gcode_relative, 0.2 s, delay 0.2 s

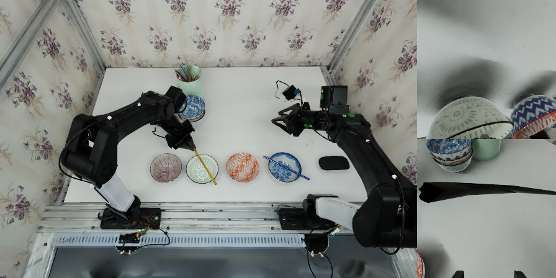R 293 -200 188, 52 62 -58, 76 -65 -1, 37. L 235 98 91, -14 -47 -87, 46 -81 37, 5. Camera -179 29 818, 52 1 -85, 0 -100 -1

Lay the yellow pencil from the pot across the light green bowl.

T2 G91 G1 X0.3 Y0.1 Z0.7 A0.0 B-0.2 C0.0 S22.6
